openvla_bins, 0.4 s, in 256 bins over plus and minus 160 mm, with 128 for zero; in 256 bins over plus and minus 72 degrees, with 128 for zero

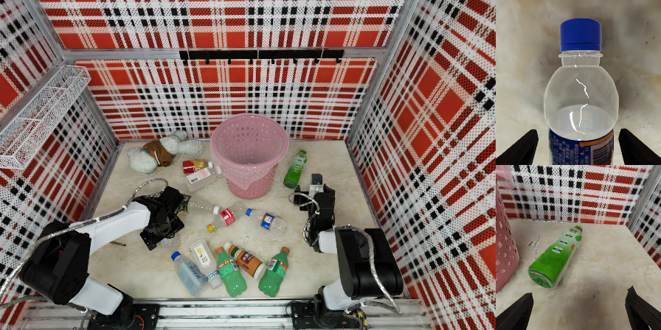R 237 86 919, 9 -55 83, 99 0 -12, 89. L -296 254 885, -15 53 84, 74 -50 45, 78. Camera 878, 0 -64 -77

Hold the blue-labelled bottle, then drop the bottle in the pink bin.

128 128 128 128 128 128 255 128 128 128 128 128 128 222
